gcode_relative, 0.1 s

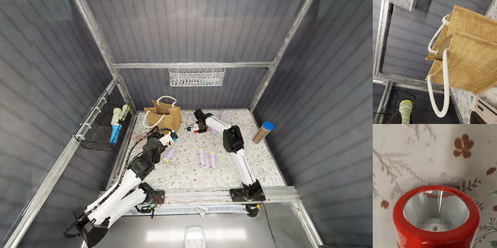R 499 -55 21, 31 7 -95, 93 20 32, 35. L 287 218 299, 98 2 -17, -16 -34 -93, 61. Camera -133 62 875, 63 0 -77, -2 -100 -1

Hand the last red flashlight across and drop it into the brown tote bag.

T1 G91 G1 X-9.8 Y-0.5 Z14.1 A1.0 B2.4 C-1.7 S18.6
T2 G91 G1 X-10.7 Y-19.3 Z-14.7 A6.1 B-0.4 C-2.9 S60.8
